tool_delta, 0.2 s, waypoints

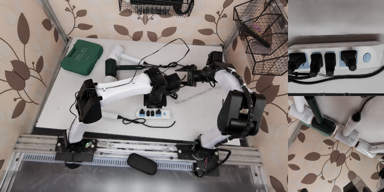R 176 654 458, -85 46 27, -4 46 -89, 54. L 59 713 317, 4 100 1, 100 -4 -2, 19. Camera 833, 1 88 47, 100 -1 0

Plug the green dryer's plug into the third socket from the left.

R500500500500500500500 L500501497499501500499
